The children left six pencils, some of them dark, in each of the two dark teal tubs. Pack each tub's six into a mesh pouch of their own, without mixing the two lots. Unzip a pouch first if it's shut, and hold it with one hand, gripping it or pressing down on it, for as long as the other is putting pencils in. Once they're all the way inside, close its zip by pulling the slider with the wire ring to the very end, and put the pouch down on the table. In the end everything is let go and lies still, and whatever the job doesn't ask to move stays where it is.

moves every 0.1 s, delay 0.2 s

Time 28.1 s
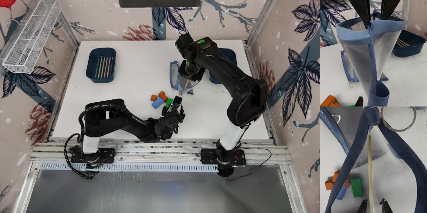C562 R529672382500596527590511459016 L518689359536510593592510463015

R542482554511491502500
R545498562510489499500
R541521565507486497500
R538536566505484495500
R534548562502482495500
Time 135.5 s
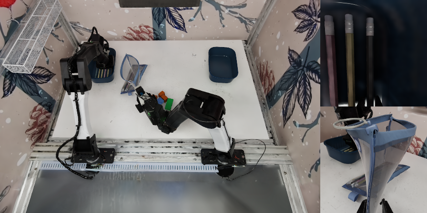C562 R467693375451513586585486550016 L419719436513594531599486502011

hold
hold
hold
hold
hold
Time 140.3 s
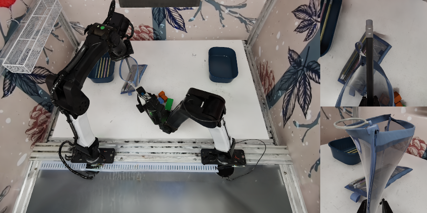C562 R467693375447512584583487554016 L455662405503588547595483525007

hold
hold
L502506503510496500494
L503513505519492501494
L508521494519492502494
L517517491518494502494
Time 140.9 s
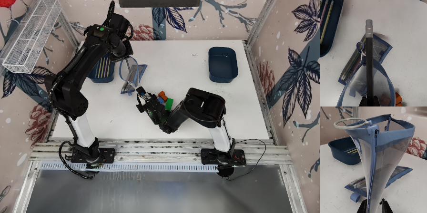C562 R467693375447512584583487554015 L454664404501587549595484527007

L521513490513497500494
L519515486507498499494
L513517489499499497494
L510519491494500497494
L507520496489501496494
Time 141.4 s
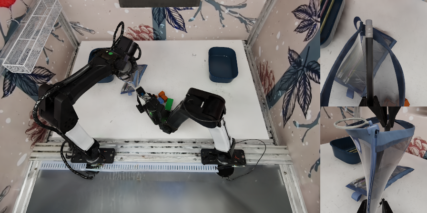C562 R466693374446512583582486555015 L458674395497581559595483528007

L507524498485502495494
L506528500482502494494
L504530501481502494494
L503528503483501495494
L501525507485501496494
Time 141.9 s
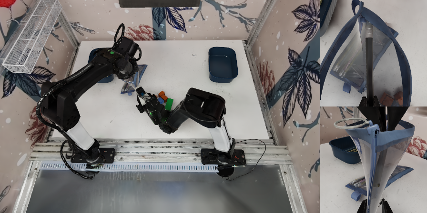C562 R466693375447512584583486554015 L459678394501586550593481530007

L502519505489501498494
L503515502492502498494
L505511499495503499494
L505509500496502499494
L504509501496502500494
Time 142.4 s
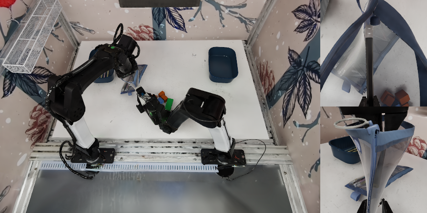C562 R467693375447512584583486554015 L458683396504592540592481534007

L504509501496502500494
L503508501497502500494
L502506501
L501502500
hold
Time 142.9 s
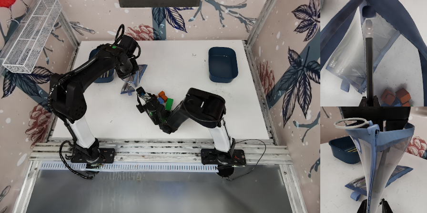C562 R467693375447512584583486554015 L459685396505593537593482533007

hold
L496500499500500500514
L493501497500500500505
L493501497500500500508
L495501496
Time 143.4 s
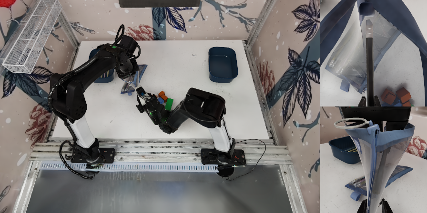C562 R467693375447512584583486554015 L459685396505593537593482532012

L498500496
L499500496
L499500496
L499499496
L493480492502501503500
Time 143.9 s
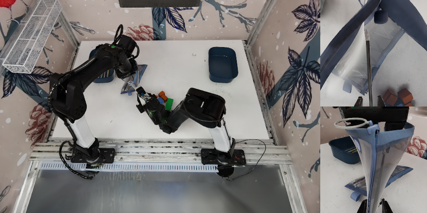C562 R467693375447512584583486554015 L458686396505593536593483533016

L487461488503502505500
L487440493508505505500
L489425502514507503500
L469436507515505503500
L448453508513503504500
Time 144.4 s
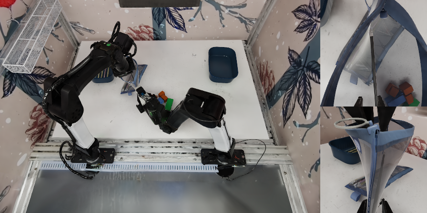C562 R467693375447512584583486554015 L456676394505592539594483529016

L429477514510501506500
L427493520508503506500
L441517533504508506500
L455530546502512506500
L473544557499517506500
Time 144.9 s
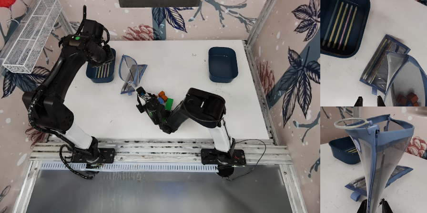C562 R467693375447512584583486554015 L432662399501585552594482527016

L483555563496519505500
L488553566496520505500
L488545567499519504500
L488537570503516503500
L487535571505513503500
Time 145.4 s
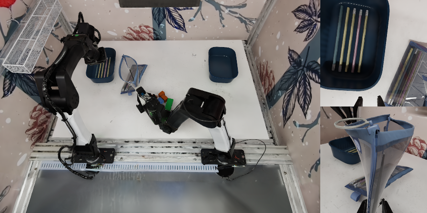C562 R467693375447512584583486554015 L419683417503590543599491514016

L491533552503509502500
L495532531501506501500
L500520513500504500500
L501508511502503499500
L501504511503502499500
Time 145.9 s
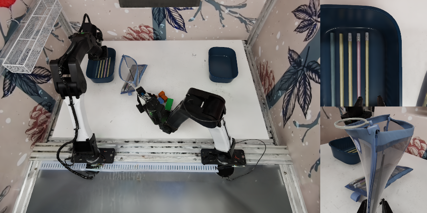C562 R467693375447512584583486554015 L415698435505591541600494502016

L500504510
L500505509
L500505508
L500505507
L500505505
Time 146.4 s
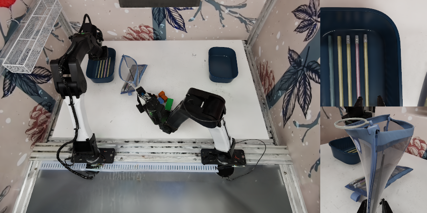C562 R467693375447512584583486554015 L415698436506590542600493499016

L500501504
L500497503
L500496502
L500498501
hold
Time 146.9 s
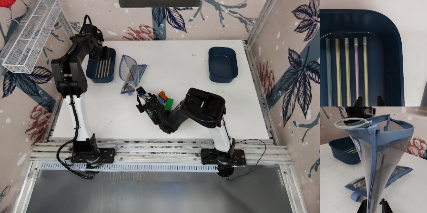C562 R467693375447512584583486554015 L415700437507590543600493499016

hold
L500515499497499500500
L500529498494500500500
L499541498492500500500
L500546497491499499500
L500538498492499500500
L499527499495499500500
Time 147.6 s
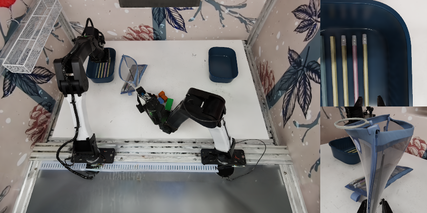C562 R467693375447512584583486554015 L415708437507592538600493499016

L499517501497499500500
L499513500497500500500
L499509500
L499507498
L500505495
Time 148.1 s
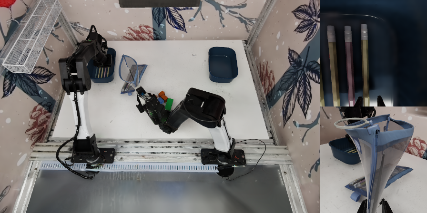C562 R467693375447512584583486554015 L415717438507594533600492500016

L500504495
L500504495
L500504495
L500504495
L500504496
L500504496
L500504496
L500503496
L500502497
L500502498
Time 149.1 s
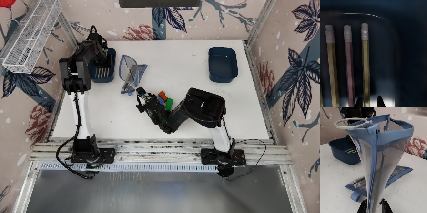C562 R467693375447512584583486554015 L415718438507594532600492500016

L500501499
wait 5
L500502500
L500503500
L500503500
L500503500
L500502500501499500484
L500502500501499500484
L500501500501500500495
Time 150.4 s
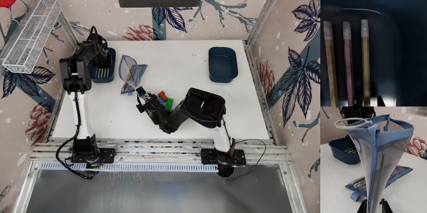C562 R467693375447512584583486554015 L415719437507595531600492500011

L500501500500500500495
L500501500500500500495
L501481488495499500495
L502462476489499499495
L501431491497495499495
L499404512509492500495
L505398500513488499495
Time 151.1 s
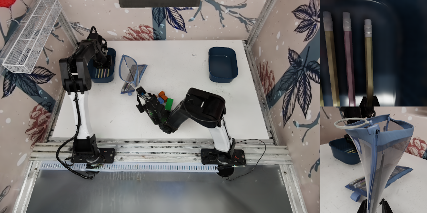C562 R467693375447512584583486554015 L415716435507596526600492501006

L512404474511485499495
L517409451508482498495
L521407448510481499495
L524408454513480499495
L524415455513478499495
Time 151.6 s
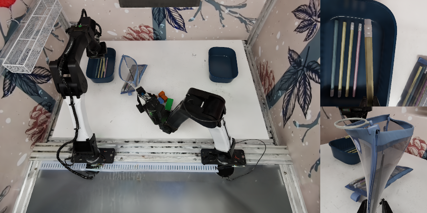C562 R467693375447512584583486554015 L417686429504593536598490514006

L537432458511482497495
L550446460510485496495
L562473467504491497495
L566493473500495498495
L554505481498497499495
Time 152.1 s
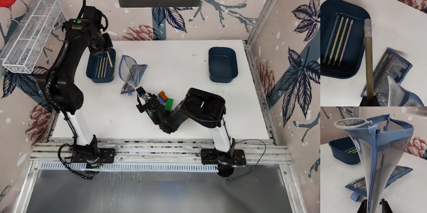C562 R467693375447512584583486554015 L434661413501587549595484527006

L541508486498498500495
L520506493498497501495
L504503497499496502495
L497498499500496502495
L496495499501497501495
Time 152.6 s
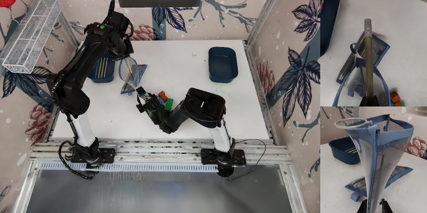C562 R467693375447512584583486554015 L456663406504589546595482525006

L496494499501497501495
L497494499502498501495
L497494499
L498494499
L499494499
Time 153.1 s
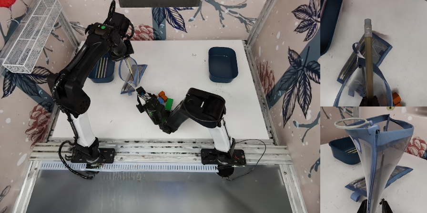C562 R467693375447512584583486554015 L455663406503589546595483527006

L499495499
L500495499
L500495499
L500495499
L500495499
L500496499
L500497499
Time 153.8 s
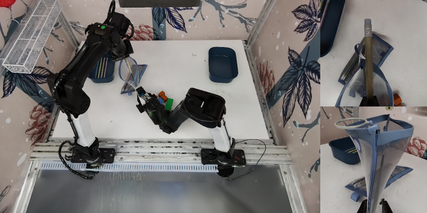C562 R467693375447512584583486554015 L454663406501589546595484528006

hold
hold
L501502500
L501502500
L501502500
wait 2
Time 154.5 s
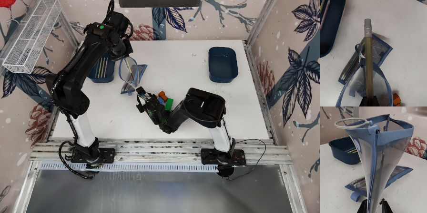C562 R467693375447512584583486554015 L454662406502588547594483528006

hold
L502507502509496501495
L504514504518493501495
L508520492518493502495
L514515488518494502495
L516509488514496500495
L516510486508498499495
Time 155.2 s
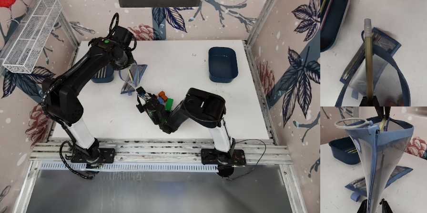C562 R467693375447512584583486554015 L455672399497585552594486530006

L512511490501498497495
L509514492495499496495
L505516497491500495495
L503520499487500494495
L503524500484501494495
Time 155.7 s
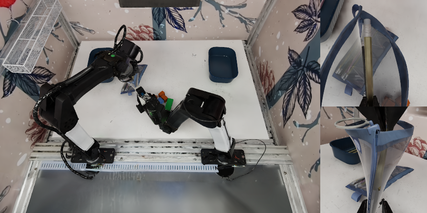C562 R466693375447512584583486555015 L459676393498582557594482530006

L501526502482501494495
L500524505484500495495
L499521508486499495495
L501515506490500496495
L502510503493501498495
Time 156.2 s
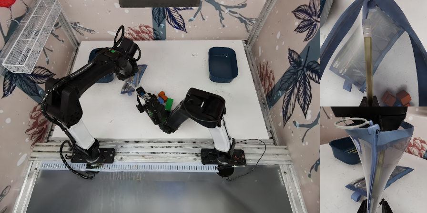C562 R466693375447512584583486554015 L459683395502590544592482534006

L501507500494501499495
L501506500495501500495
L501507500495501500495
L501507500496501500495
L500507500496501500495
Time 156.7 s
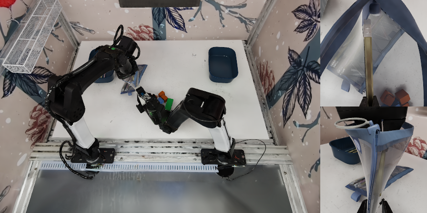C562 R466693375447512584583486554015 L459684396504592540592481535006

L500504500
hold
hold
hold
hold
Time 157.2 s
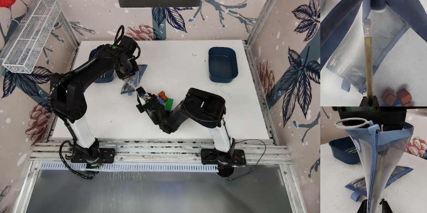C562 R466693375447512584583486554015 L459686396504593536592482535006

hold
L498500499501500500514
L495500498501500500506
L496500498501500500509
L497500498
L498500497
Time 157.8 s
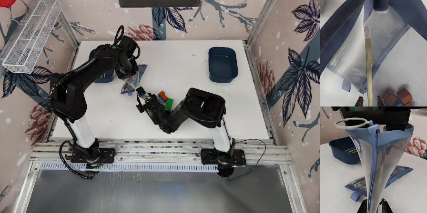C562 R467693375447512584583486554015 L458686396504593536592482535014

L499500497
L499500497
L499500497
L492481492501501503500
L486462488503503506500
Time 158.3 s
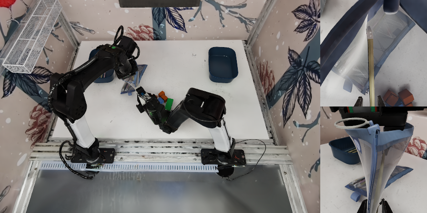C562 R467693375447512584583486554015 L458687396504594535592483535016

L487439494509506505500
L489423504515508504500
L473430520517507503500
L455444530516505505500
L439466539513504507500
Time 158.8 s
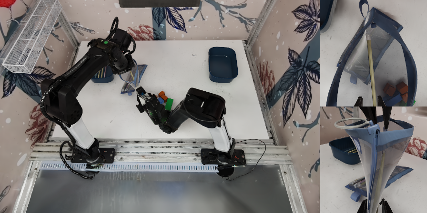C562 R466693375447512584583486554015 L455671395505590543594481528016

L438476544512506507500
L446495549509510507500
L452512555506513507500
L463538555501516508500
L470552553497518508500
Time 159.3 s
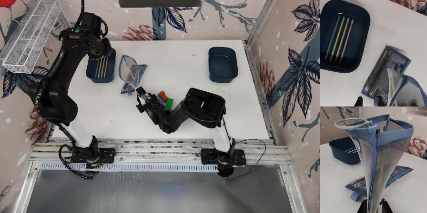C562 R466693375447512584583486554015 L430660409499584555596484525016

L476557550496519507500
L478557550496518507500
L478551552499515506500
L479546553501513505500
L486537540501509503500
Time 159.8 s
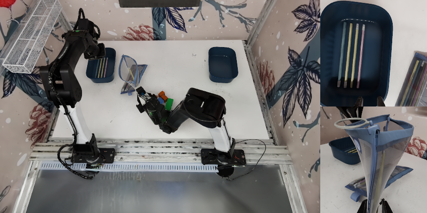C562 R466693375447512584583486554015 L415685425500590544599495510016

L492532525501506502500
L499518513501504500500
L502507511503503500500
L502505509502502499500
L502506508
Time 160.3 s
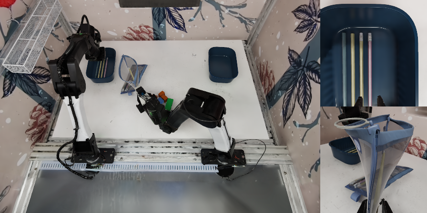C562 R466693375447512584583486554015 L410698435500591541600499501016

L502506507
L502506507
L501505507
L501501506
L500497505
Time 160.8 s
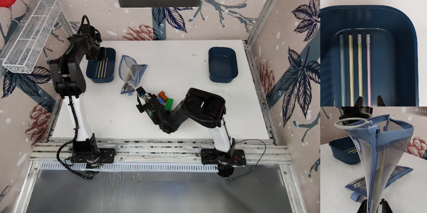C562 R466693375447512584583486554015 L410700436501591541600499500016

L500495503
L500497502
hold
hold
hold
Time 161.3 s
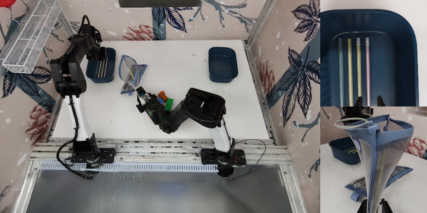C562 R466693375447512584583486554015 L410700437502590543600498500016

L500514499498500500500
L500528499495499500500
L500540498492499500500
L500549496490499499500
L500542496491499500500
L500530498494499500500
L499519500496499500500
L499514500
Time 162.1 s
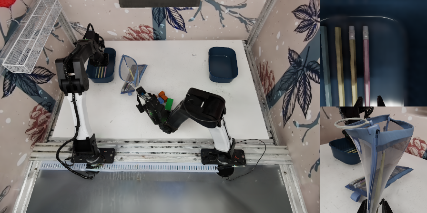C562 R466693375447512584583486554015 L411714436502594534600498500016

L500510499
L500509497
L500507496
L500507496
L500507496
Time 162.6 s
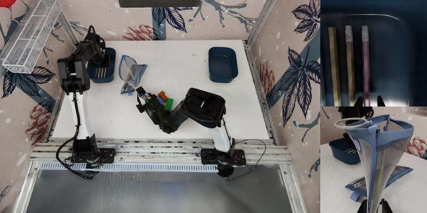C562 R466693375447512584583486554015 L411717437502594533600498500016

L500507496
L500507496
L500506496
L500504496
L500502497
L499502497
L500502497
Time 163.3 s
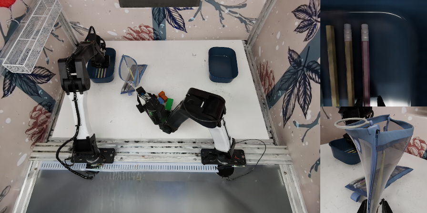C562 R466693375447512584583486554015 L411718437502595533600498500016

L500502497
L500502497
L500502497
L500502497
L500501498
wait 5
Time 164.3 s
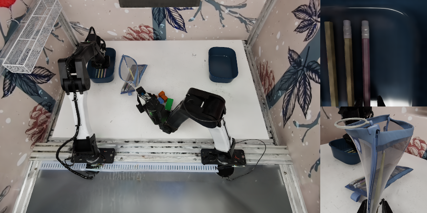C562 R466693375447512584583486554015 L411719437502595532600498501016

L500499500500500500484
L500499500500500500484
L500499500500500500494
L500499501500500500494
L500499501500501500494
L501480489494500499494
